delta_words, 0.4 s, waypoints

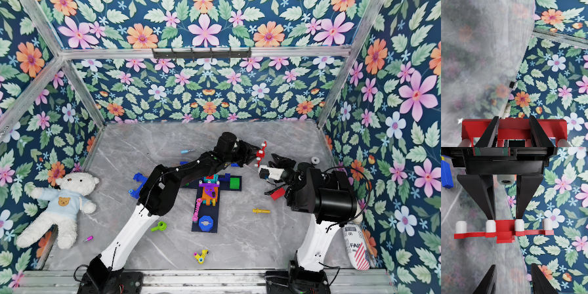R 207 790 558, -43 20 88, 23 -92 32, 37. L 146 804 609, 86 34 37, 22 -92 33, 33. Camera 883, -1 78 62, 100 1 0

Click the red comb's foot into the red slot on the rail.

R left 3 down 1 near 4 ccw 1 tipright 1 open 1 L up 2 tipright 1 close 10
